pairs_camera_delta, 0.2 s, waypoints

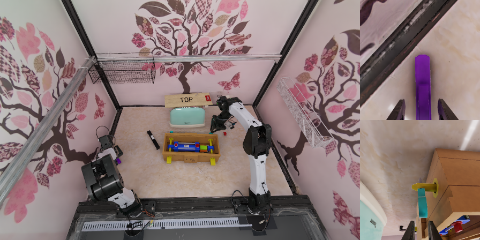R 210 67 941, -38 66 65, 9 73 -68, 17. L -422 224 924, -34 26 90, 73 -53 43, 37. Camera 888, -1 -64 -77

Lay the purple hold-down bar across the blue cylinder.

R: position x=+0 y=+0 z=+0 grip=-1 | L: position x=+0 y=+6 z=+12 rotation rx=-0.3 ry=+0.3 rz=-0.9 grip=+1
